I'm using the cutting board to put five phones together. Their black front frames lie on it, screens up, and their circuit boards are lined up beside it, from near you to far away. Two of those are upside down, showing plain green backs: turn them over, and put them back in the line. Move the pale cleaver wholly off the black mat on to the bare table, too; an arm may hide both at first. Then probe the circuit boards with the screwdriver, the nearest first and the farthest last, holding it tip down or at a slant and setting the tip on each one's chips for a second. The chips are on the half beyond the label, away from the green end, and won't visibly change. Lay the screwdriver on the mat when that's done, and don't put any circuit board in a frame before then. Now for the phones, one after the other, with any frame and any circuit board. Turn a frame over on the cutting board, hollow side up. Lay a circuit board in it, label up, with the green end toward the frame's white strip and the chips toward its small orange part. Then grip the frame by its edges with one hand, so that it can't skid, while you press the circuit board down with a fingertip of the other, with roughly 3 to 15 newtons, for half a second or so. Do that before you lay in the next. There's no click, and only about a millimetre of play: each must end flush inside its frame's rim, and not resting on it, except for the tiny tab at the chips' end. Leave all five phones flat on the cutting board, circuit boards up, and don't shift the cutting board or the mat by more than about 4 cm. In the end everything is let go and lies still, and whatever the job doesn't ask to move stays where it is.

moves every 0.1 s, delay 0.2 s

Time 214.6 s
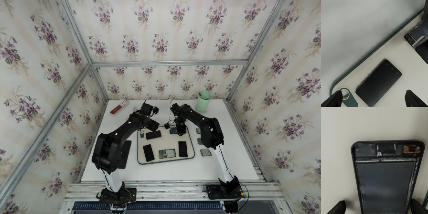C549 R535721384501600499488501599078 L485696381527587541584500445078

hold
R500491501
R500483501
R500467501
R501456499
R512464492499501503495
R522478484498502506495
R535490477497503509492
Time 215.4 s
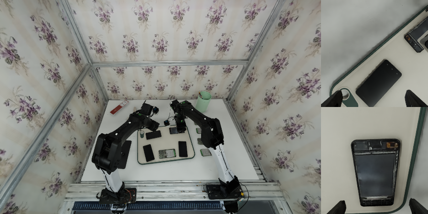C549 R533713386500600502488498599077 L485696381527587541584500445078

R540488484501505514494
R535485494506506517500
R531486496508505518500
R528488495508504519500
R528490493507503519500
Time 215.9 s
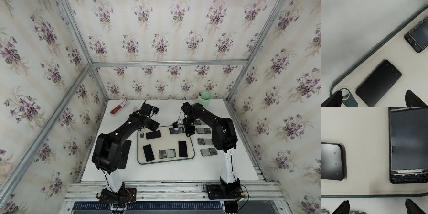C549 R550713375489599494495505600068 L485696381527587541584500445078

R531490492507504519500
R532489492507504519500
R530488490507503518500
R527488491507502517500
R521489492506501515500
